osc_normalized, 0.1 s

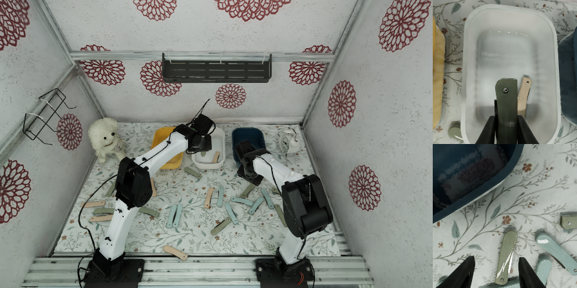R 346 -217 75, 28 -15 -95, -55 -83 -3, 49. L 486 -2 121, 50 -14 -85, -2 -99 15, 22. Camera -125 -53 879, 64 -1 -77, -1 -100 1

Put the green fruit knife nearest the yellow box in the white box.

[-0.023, 0.009, -0.010, 0.000, -0.002, -0.030, -0.05, 0.027, -0.012, -0.020, 0.003, -0.004, -0.019, 1.00]
